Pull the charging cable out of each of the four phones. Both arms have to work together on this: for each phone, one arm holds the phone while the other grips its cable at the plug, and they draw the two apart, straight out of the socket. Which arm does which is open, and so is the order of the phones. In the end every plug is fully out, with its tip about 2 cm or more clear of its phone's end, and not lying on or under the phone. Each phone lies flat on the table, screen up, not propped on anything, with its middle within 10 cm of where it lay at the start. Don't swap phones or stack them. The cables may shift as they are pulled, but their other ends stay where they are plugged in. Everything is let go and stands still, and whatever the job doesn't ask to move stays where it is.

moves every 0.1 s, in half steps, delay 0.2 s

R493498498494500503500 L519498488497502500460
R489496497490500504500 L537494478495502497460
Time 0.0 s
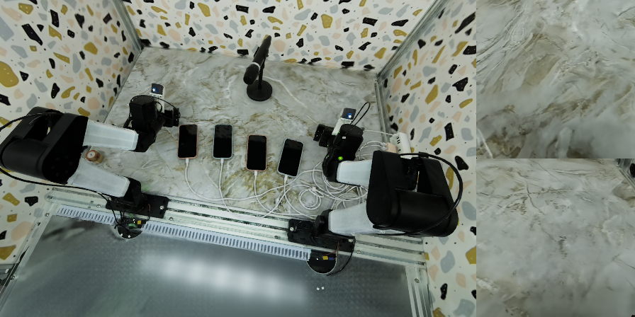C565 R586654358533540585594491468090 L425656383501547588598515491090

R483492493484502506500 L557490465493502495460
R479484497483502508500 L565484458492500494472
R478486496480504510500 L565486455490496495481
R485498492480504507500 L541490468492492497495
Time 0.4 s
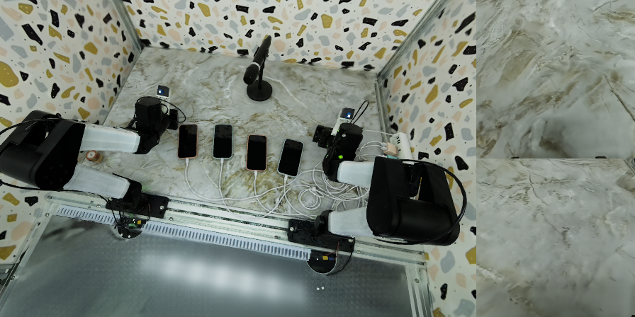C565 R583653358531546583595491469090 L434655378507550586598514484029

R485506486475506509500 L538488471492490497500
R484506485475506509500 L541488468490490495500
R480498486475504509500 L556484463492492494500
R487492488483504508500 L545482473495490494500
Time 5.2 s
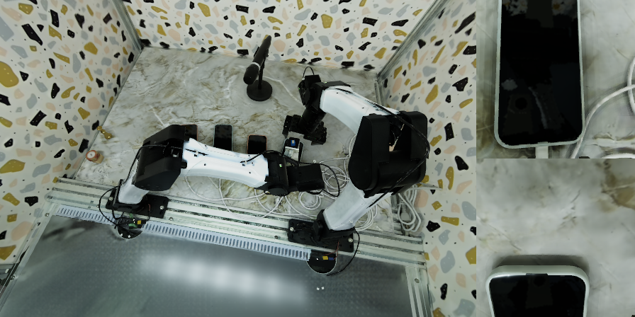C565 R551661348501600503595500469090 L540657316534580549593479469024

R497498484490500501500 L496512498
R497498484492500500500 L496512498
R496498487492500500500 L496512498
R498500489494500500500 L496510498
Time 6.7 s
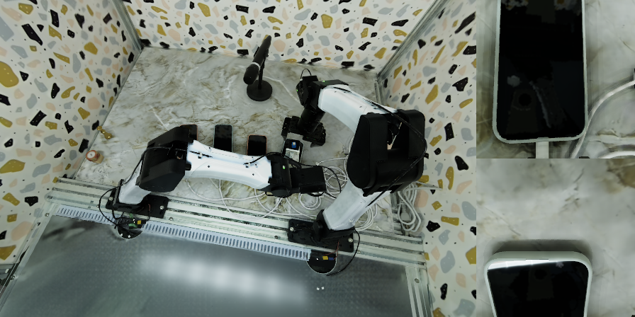C565 R550661345501600498595499469090 L540659315532581549594482470024

R488532495500498500500 L486524496
R495536497 L493518498503500495500
R499534501 L499514501503500495500
R500532503 L501510501503500495500
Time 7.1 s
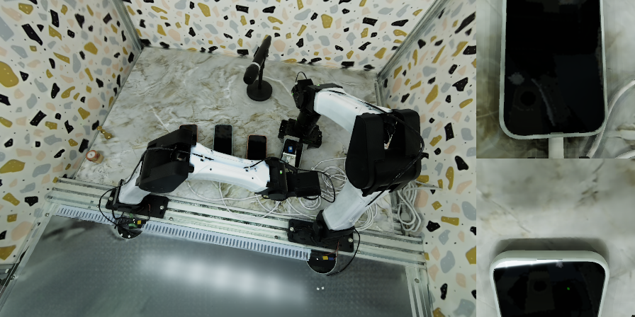C565 R548664344501600498595499470090 L537665314530582549594483469024

R500530503 L503510503503500495500
R500524503 L497514503
R500524506 L498518504
R498522510 L503518506
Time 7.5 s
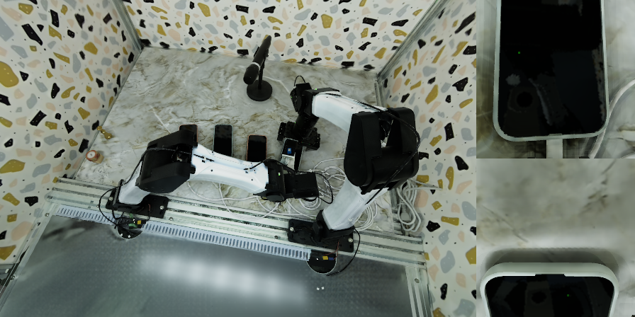C565 R548668344501600498595499470090 L538666313532581549593481469024

R500520508 L503518506
R500516506 L501514504
R500510506 L501506504
R501508504 L501500504
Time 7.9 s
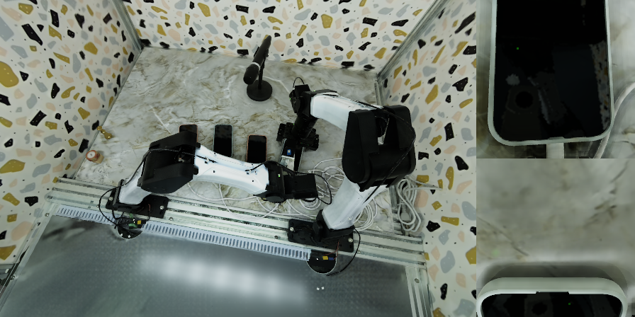C565 R548670345501600497595498470090 L538668313532581549593481469024

R500508503 L501498504
R500508503 L501500504
R501506501 L501500504
R501506499 L498502504
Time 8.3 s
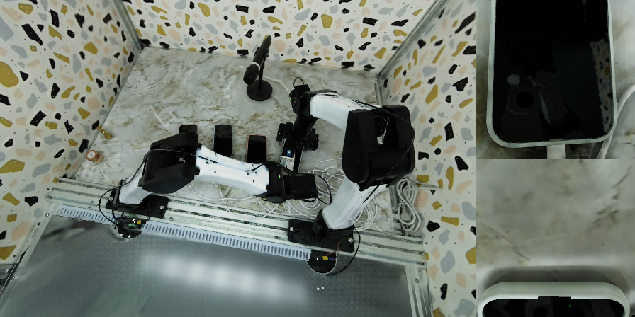C565 R548670346501600498595499470090 L538669313532581549593481469024

R500504497 L497502503
R502502496 L496504501
L494504500
L494504500
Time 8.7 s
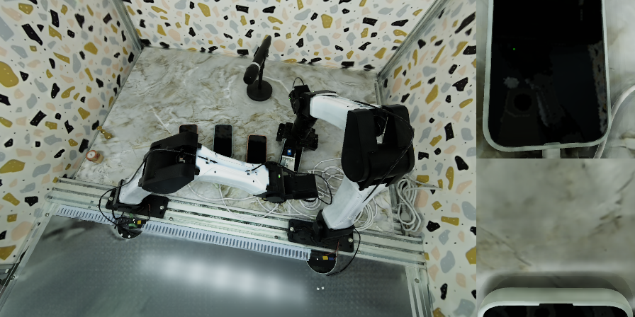C565 R548670346501600498595499470090 L539668314533580550593480470024

L497502500
hold
hold
hold
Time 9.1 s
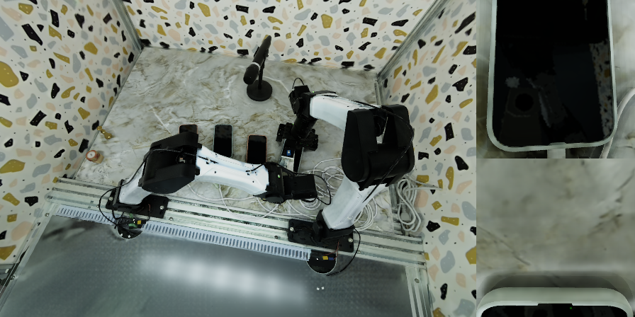C565 R548671346501600498595499470090 L538669314533580550593481469024

R500500500500500500474 L500500500500500500477
R500500500500500500474 L500500500500500500477
R500500500500500500486 L500500500500500500491
R500500500500500500488 L500498500500500500492
R500500500500500500488 L500498500500500500492
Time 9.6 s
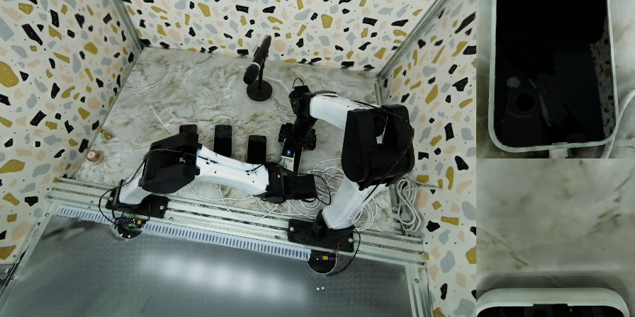C565 R548671345501600498595498470076 L538669314532580550593481469009

R500500500500500500488
R504514502499502499490 L497506470491506502492
R507528505499502496490 L495512440486512505492
R507528505 L493512442486512505492
R508530515504502496490 L490516417480518507492
R510532523506502495490 L486522392474522510492
R511528533512502495490 L483524376469526514492
R512526543516502494490 L480526360465530515492
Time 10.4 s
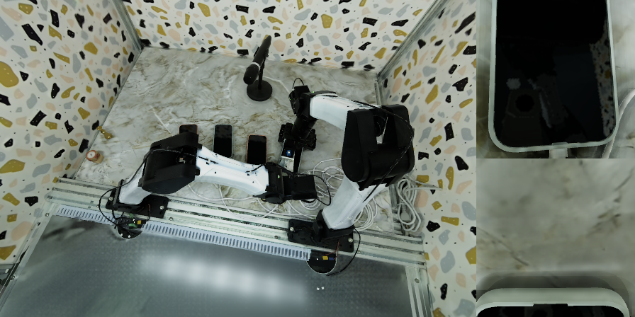C565 R548671345501600498595498470076 L538669314533580551593481469009

R511524549519502494490 L481528356462530515492
R512524556520502493490 L478528394464522514492
R512522559523502493490 L476528422465516515492
R512522562523502493490 L475530424467514514492
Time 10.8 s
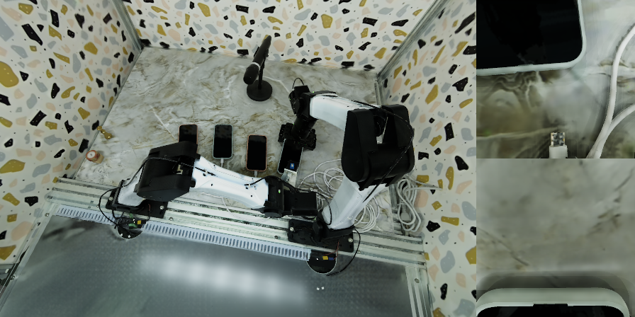C565 R548671345501600498595498470076 L538669302535583544590483461009

R506500540519502494490 L475514433471512513492
R499478520516500497490 L476498443474508510492
R495466507513500496490 L476490449475506509492
R503460521514500495490 L478482455481502503492
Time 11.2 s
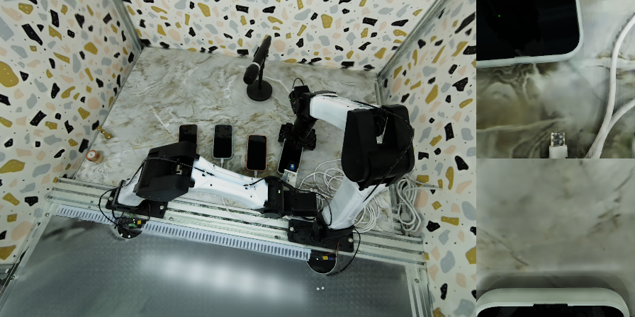C565 R548671345501600498595499470076 L538669301534584543590483460009

R508456539517500495490 L484474464487498501492
R513466550513500496490 L488474465493494495492
R516474560511500498490 L493474466496492493492
R516490548504500499490 L498478467495494491492
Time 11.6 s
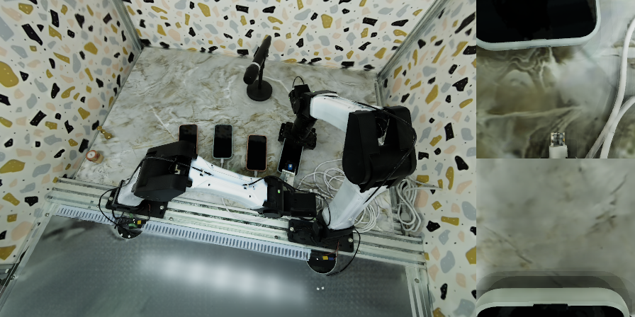C565 R548668348502600503596499470076 L535669300531585542592486462009

R516504526 L502484469493498493492
R511508512496500498490 L505488469491500492492
R505504509497498500490 L505492469489502494492
R504498510500498500514 L505492469489502494515
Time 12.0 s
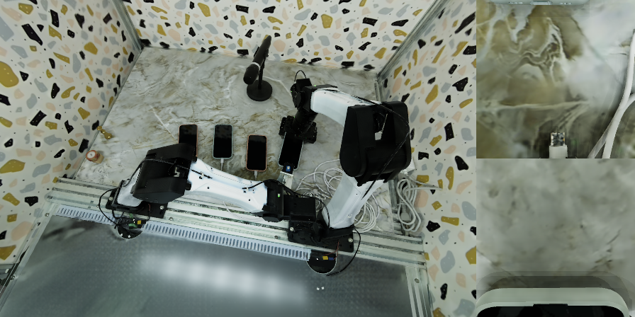C565 R549669352502600503595499470076 L534669300530584546593487465009

R504496510500498500514 L506492468489502494515
R505496509500500500512 L507490469489502494512
R505494509 L506490476489502494500
R504494510 L505490482489500494500
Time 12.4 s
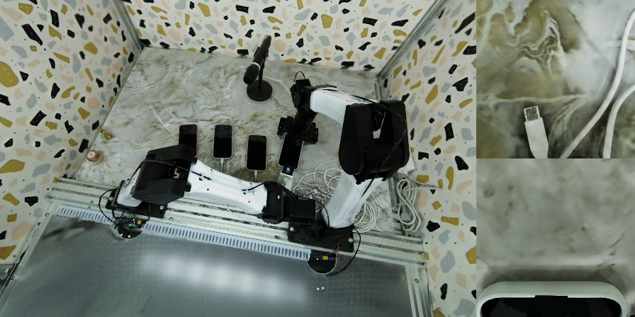C565 R549670352502600502595499470089 L534669298530584546592486464023

R504492510 L504490483489500494500
R504468510 L504464483490500495500
R504444504 L504438486492500494500
R503422500 L502412490495500497500
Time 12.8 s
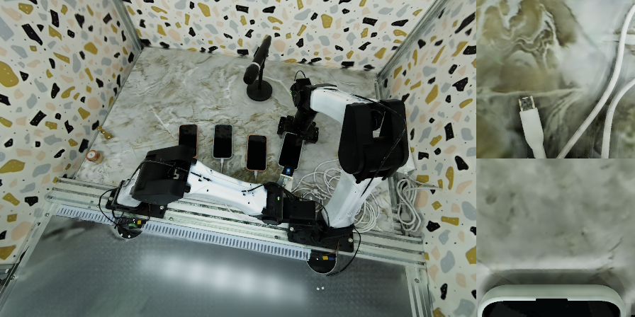C565 R549669353502600502595499470089 L534669297531584544592485464023

R500406494 L504390496
R481422485503494500500 L485408516501494501500
R462442478504490499500 L458438534504488507500
R435468472506488497500 L432472553506482516507
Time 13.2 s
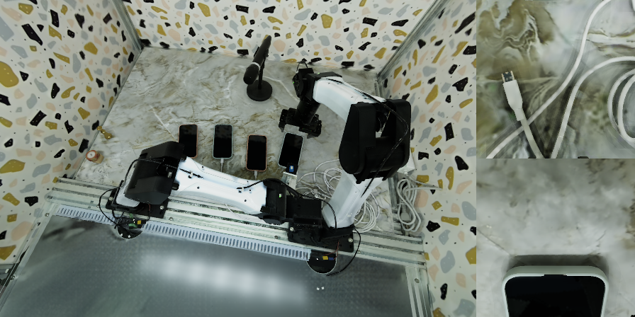C565 R549660355502600502595499470089 L535659294534585540591481464023

R414482475506484497500 L423492566507478520507
R409488479509486498500 L415498579509474522500
R436488485509492498500 L431496570509478516500
R438494494511494498500 L438496566511480515500
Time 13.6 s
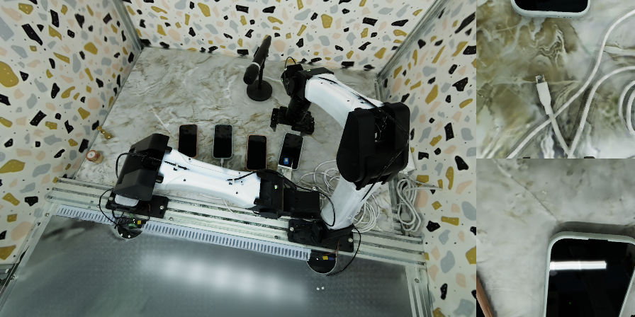C565 R536656352501600503598499480089 L527655300525587542595487471029

R438498499514494498500 L447496564511480515500
R433502503514494498500 L448498565512480513500
R435506502511494498500 L451500565512480513500
R457508506509498498500 L459498553512484511500
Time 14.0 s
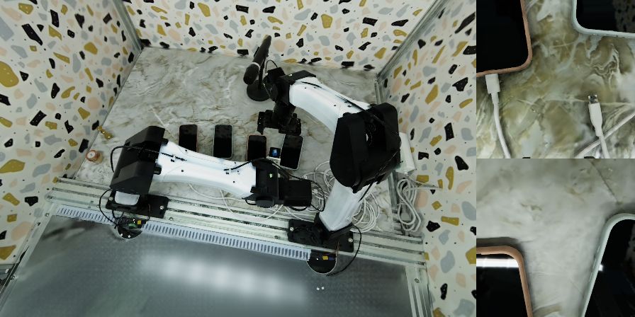C565 R528656350501600505599499486089 L521656305517588543597492478029

R467510511509500498500 L466494546511488509500
R469506514510500499500 L471494542511490509500
R468502515510500499500 L471494542511490509500
R467502514510500499500 L472494541511490509500
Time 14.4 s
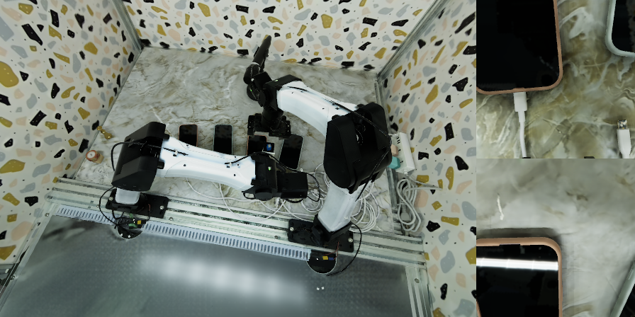C565 R521658349502600507599499489089 L517658310512589545599495484029

R472502514510500499500 L472496538511492509500
R477504513509500498500 L474496537511492509500
R477502513509500498500 L473498535511492509500
R477502513509500498500 L474498537511492509500
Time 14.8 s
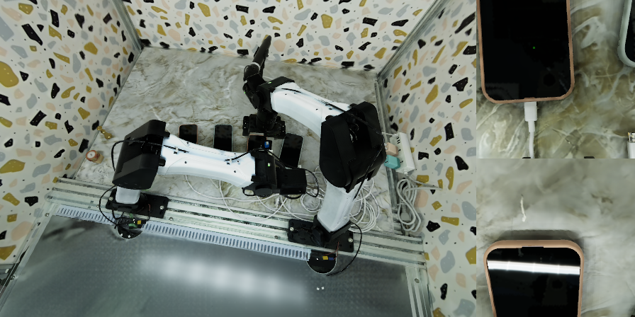C565 R517659350502600508600499491089 L516658312509589545599496487029

R480500510508500500500 L474498534511492509500
R485498511508502500500 L477496531512494508500
R491498511507502499500 L480494529511496506500
R492498509507502499500 L480494526509496508500
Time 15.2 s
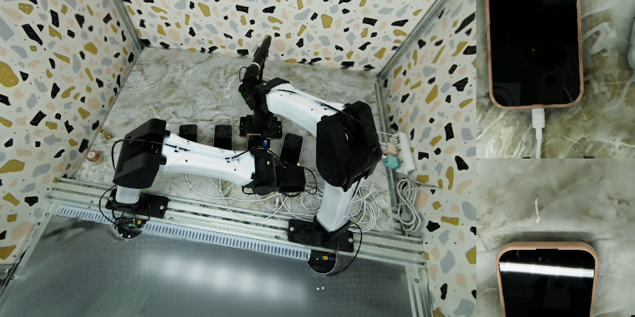C565 R514660350502600509600499492089 L514659314507588546599497489029

R492498509507502499500 L484492525510496505500
R492498509507502499500 L486490526510496505500
R493498507 L487490522510496505500
R497498505 L489492515507498505500
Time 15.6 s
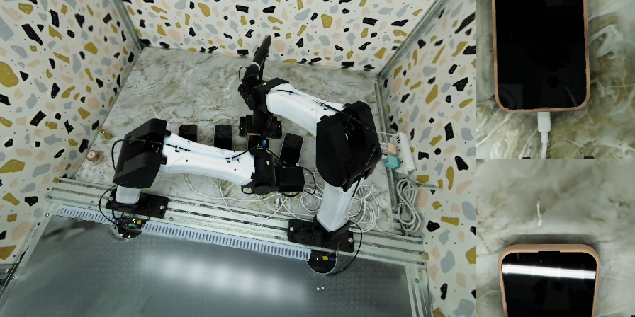C565 R514660350502599510600499491089 L513659315506588547599499489029

L494494508
L499496501
hold
hold
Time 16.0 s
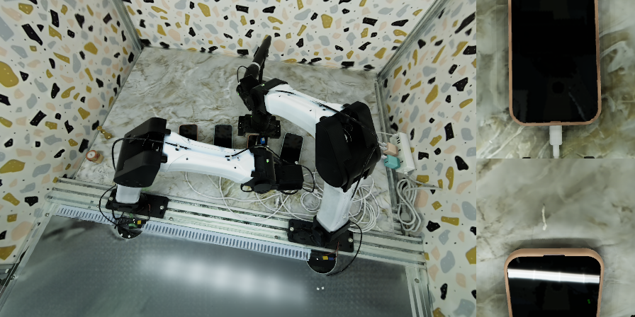C565 R513659351503599512600499491089 L512658317503586550600502491029

L504498499
L504498499
L504498499
L504498499
L504498499
L504498499
L504498499
R502512496499498501500 L500512500
R503524495 L497524500
R503538492499496501500 L494540503
R506548486 L489548502
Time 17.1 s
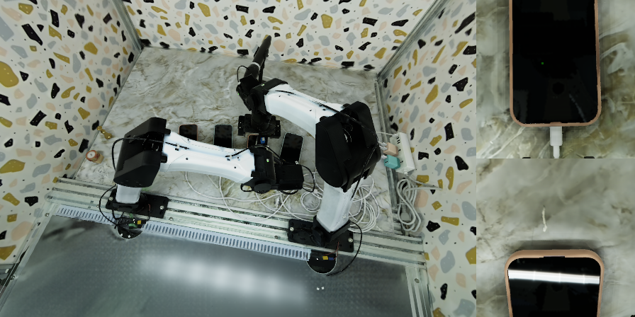C565 R513660352502599513600499491089 L512658317504586551600501491029

R505548488496496498500 L490548504
R502534490 L494536503
R502532493 L497536500
R503530492 L497536500
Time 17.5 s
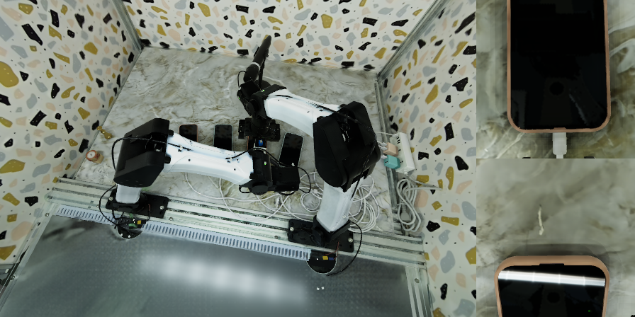C565 R514664351502599513600499491089 L511662318504586551600500491029

R505534490 L492542500
R505536488 L490546501498500507500
R505532488 L489544499498500507500
R503528492 L493544501498500507500
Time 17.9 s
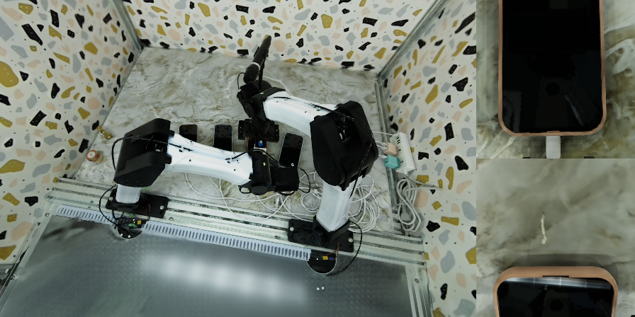C565 R513666351502599514600499491089 L512664318506586551600498491029

R501524499 L496546501498500510500
R502522496 L493546501498500510500
R503516495 L492542500498502510500
R502510496 L494534500498502507500
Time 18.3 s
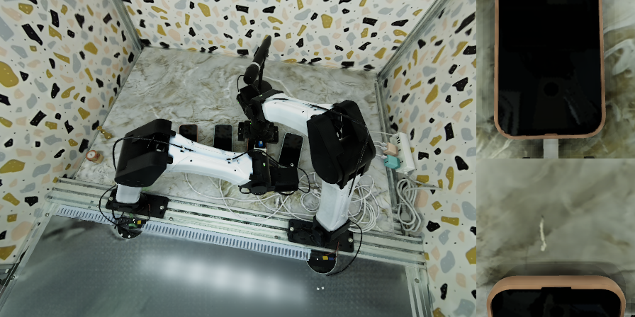C565 R513669351502599513600499491089 L512665318506586551600498491029

R502508496 L493532498498502507500
R502508496 L492532500498502507500
R502508493 L490532498498502510500
R502508493 L489530499498502510500
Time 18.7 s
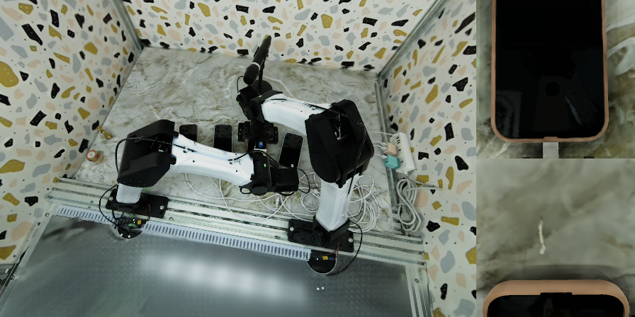C565 R513670351502599513600499492089 L513666318506586551600498491029

R502508493 L489526499498500507500
R502508493 L493514498
R502506493 L497504497
R503504495
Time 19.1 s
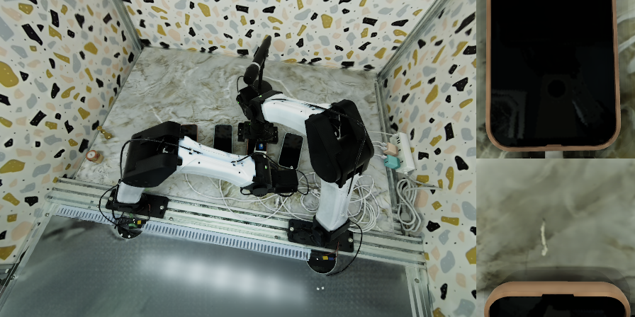C565 R513670351502599513600499492089 L511670318504586551600501491029

R502502496
hold
hold
hold
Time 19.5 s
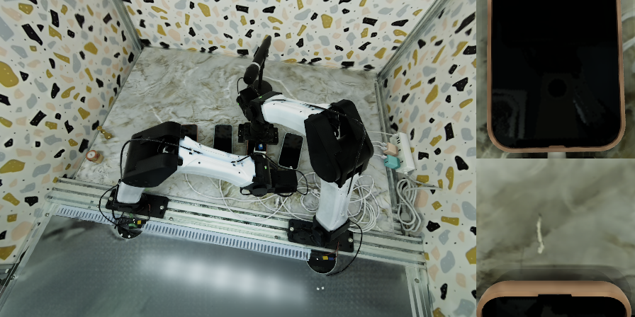C565 R513671351503599512600498493089 L512670318504586550600501491029

R500500500499500501475 L500498500500500500471
R500500500499500501475 L500498500500500500471
R500500500500500500486 L500498500500500500488
R499500499500498500489 L500498500500500500492
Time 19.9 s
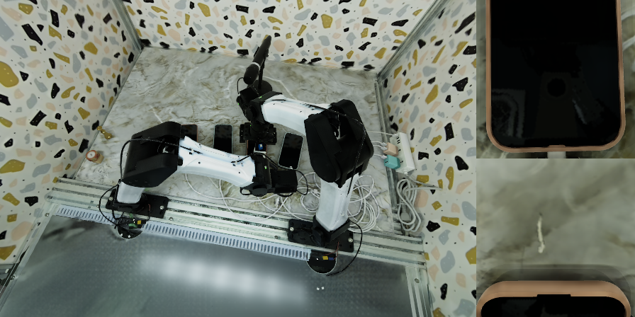C565 R513671351503599512600498493076 L512670318504587550600501491009

R500500500500498500489 L500498500500500500492
R500500500500500500489 L500498500500500500492
R507520493496500496490 L500504473491504502492
R516542488491500492490 L502510445483508502492
R517544495495502494490 L500514425476510503492
R515546502497502494490 L498516405469512504492
R516542509502502493490 L496520391464514505492
R515540519505504493490 L496522375458518508492
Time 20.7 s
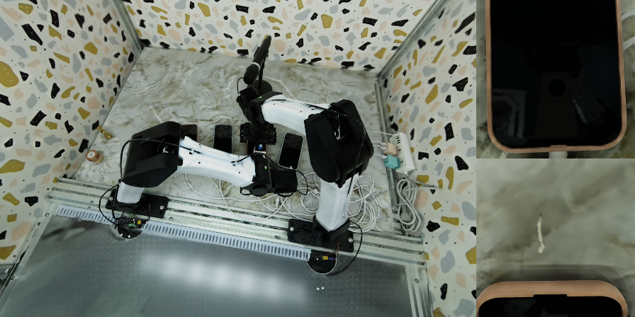C565 R513671351503599512600498493076 L512670318504587550600500491009

R514538525507504493490 L495522368456520507492
R514536531510504493490 L492524359451520509492
R514536533512504495490 L492524386458516508492
R512534538512504495490 L487524426466506507492
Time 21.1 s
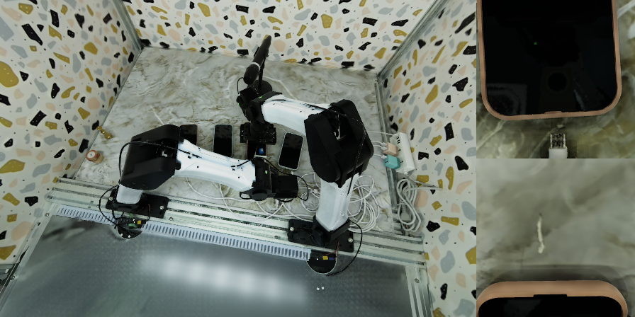C565 R513671351503599512600498493076 L512670307507590543599500484009

R510530518504502496490 L487510453478500506492
R509526498497500497490 L486494467488496505492
R503512497 L486490475498492504492
R499498496499498501490 L487486485508490503492
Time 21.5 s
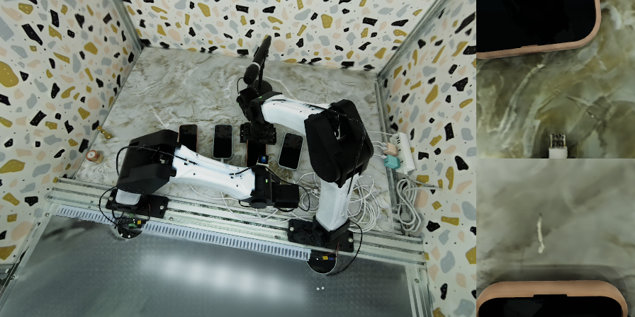C565 R513671351503599512600498493076 L513670304507592539599500483009

R499498496499498501515 L492488491508492500522
R499500499500498500515 L499488499509494498522
R499500499500500500512 L503490503507496499518
L504490504507498499500
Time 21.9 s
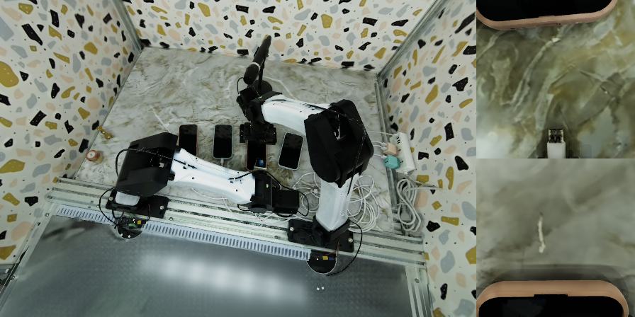C565 R513671351502599512600499493084 L510670301504592538599502486021

L504490504507498499500
L504490504507500499500
R501474501 L503466503
R501448501 L501444501
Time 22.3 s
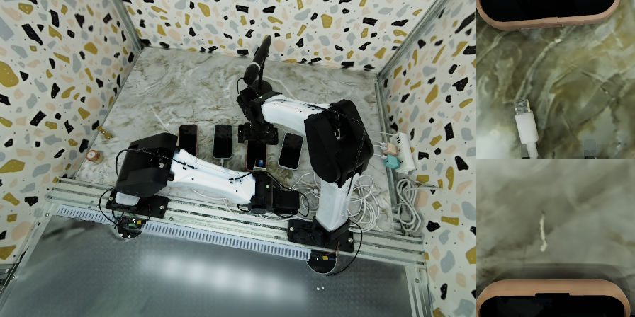C565 R513671351502599511600499494089 L510669301504592540599501487030

R501418501 L500420500
R497392505 L497404500
R482404495505500503500 L478420509501498499500
R467426478 L461438516
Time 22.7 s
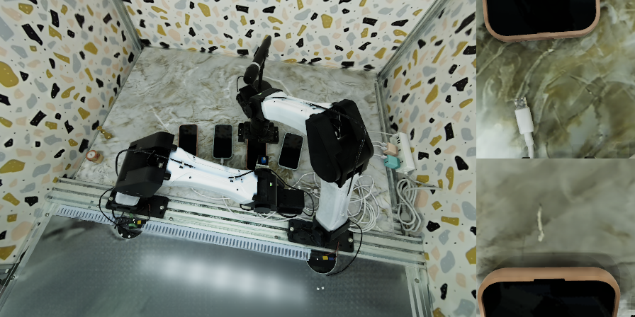C565 R513667350503600509600497494089 L512663301503591541599502487030

R446452470503498500500 L437460532504496499500
R425464470 L423476542506494500500
R419466481504500502500 L422482554507492499500
R425482503 L433486563507492493500
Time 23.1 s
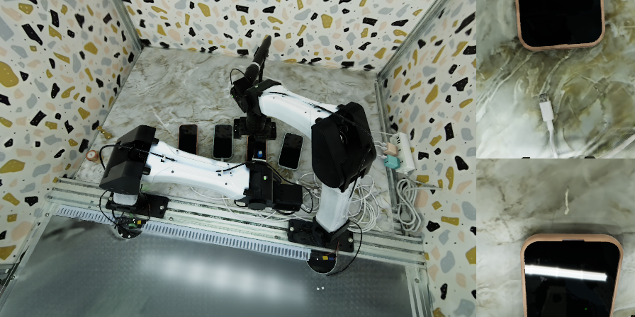C565 R508658348502599510600498496089 L506655303503591542599502488030

R435496518500504497500 L441488566508494491500
R439502528 L447494566508496491500
R444502539500502497500 L454498568506498492500
R449502542 L461502564506498492500
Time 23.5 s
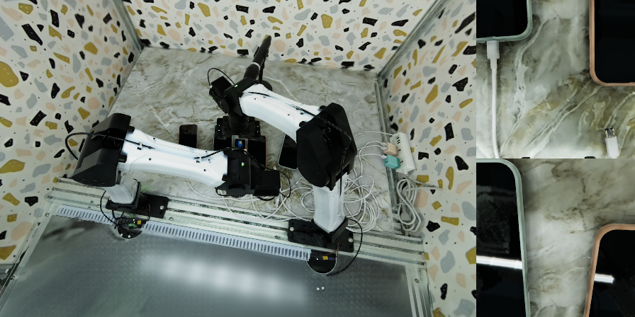C565 R494657348500599511600500498089 L493655312499589545600504495030

R459500544 L468502558506500492500
R470502535502500496500 L475500547506502492500
R483498520 L487496533505504493500
R488498516 L493496528505504493500
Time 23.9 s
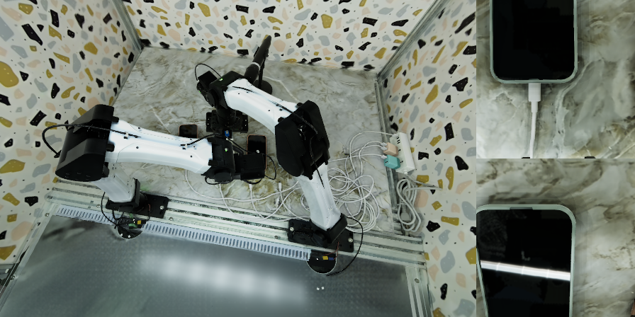C565 R485659356500599512600500498089 L485657322497588547600504499030

R491496516 L493496525505504493500
R489496521 L489498523503502495500
R492498518 L490494522503502495500
R493498517 L495492521505502493500
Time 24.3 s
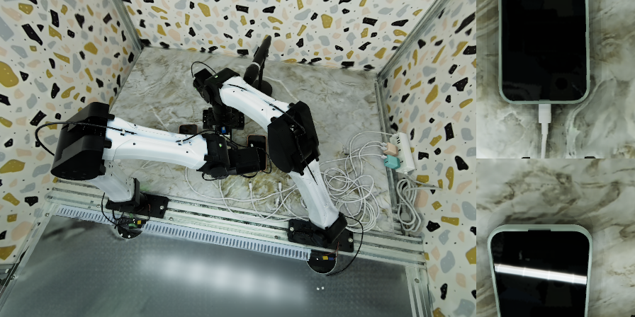C565 R482660359500599511600500498089 L483658325498588548600503499030

R496498517 L493494519503502495500
R495498518 L490496519503502495500
R496498517 L492494518503502495500
R499496511 L494492514503502495500
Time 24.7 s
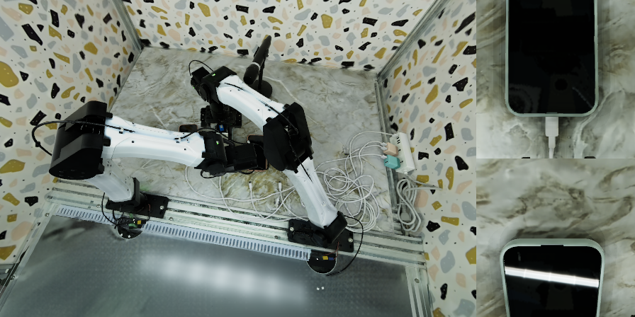C565 R480660361500599511600500498089 L482659328497587549600503499030

R505496506 L498490510503504495500
R505494503 L498490507503504495500
R504494504 L498492507502502496500
R504494504 L498492507
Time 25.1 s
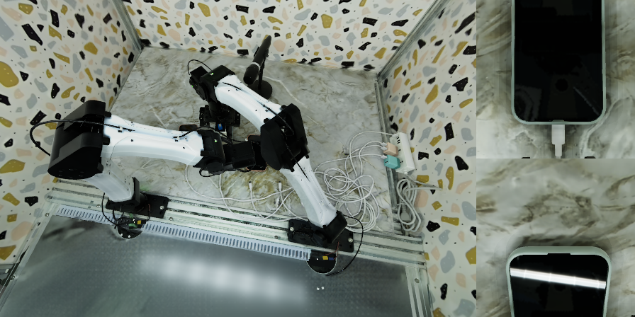C565 R479661362501599511600500498089 L481659329497587549600504499030

R503494506 L498492507
R503494506 L498492504
R501494504 L500494503
hold
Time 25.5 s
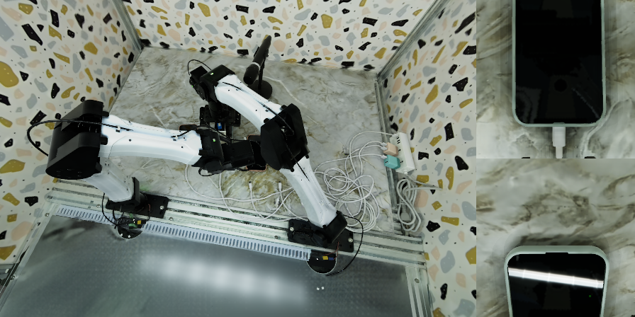C565 R480660362501599511600499498089 L480659330498587549600503499030

hold
hold
hold
hold
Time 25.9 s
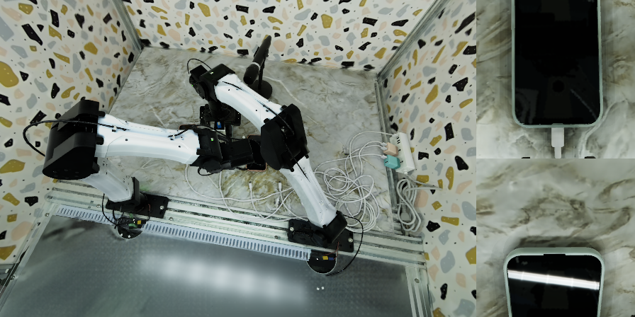C565 R480660363502599512600498498089 L481658330500587550600501498030

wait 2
R501512499 L497514500
R503524497499498501500 L496526498
R504536496 L496538498
R503534497 L501542499
R497524503504498504500 L506542500
R494506505507498507500 L506532500
